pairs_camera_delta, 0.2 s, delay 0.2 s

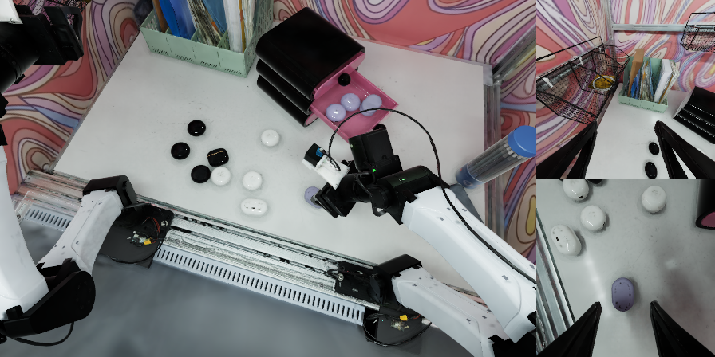R 129 24 665, -39 6 92, 62 -72 31, 60. L -331 -249 440, 3 -78 63, 100 3 -1, 72. Camera 696, 0 -39 -92

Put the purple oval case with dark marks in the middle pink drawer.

R: position x=-7 y=+2 z=+0 rotation rx=+1.4 ry=-2.6 rz=-1.0 grip=+1 | L: position x=+0 y=+0 z=+0 rotation rx=-0.1 ry=+0.0 rz=-0.1 grip=+1
